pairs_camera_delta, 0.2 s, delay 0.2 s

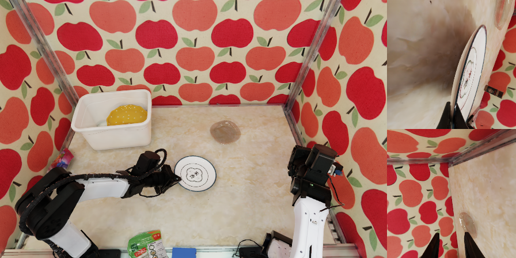R 361 79 763, 21 -36 91, -10 92 39, 32. L -62 203 884, 70 16 70, 56 -73 -40, 5. Camera 858, -1 -64 -76

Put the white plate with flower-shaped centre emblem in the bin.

R: position x=+0 y=+0 z=+0 rotation rx=-0.1 ry=+0.0 rz=+0.0 grip=+1 | L: position x=+8 y=-23 z=-15 rotation rx=+2.9 ry=+3.3 rz=-1.5 grip=-5
